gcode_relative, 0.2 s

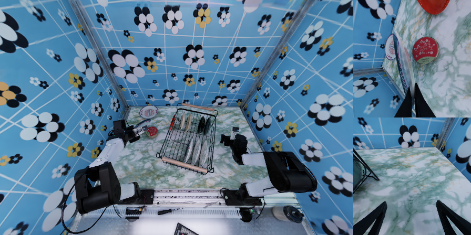R 375 -323 64, 87 -13 -47, -13 -99 2, 93. L 370 345 131, 68 -17 -72, -71 -40 -58, 6. Camera -47 67 798, 64 1 -77, 1 -100 0

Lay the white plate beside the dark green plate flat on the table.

T2 G91 G1 X0.1 Y-0.4 Z-0.6 A0.0 B0.1 C0.0 S0.0
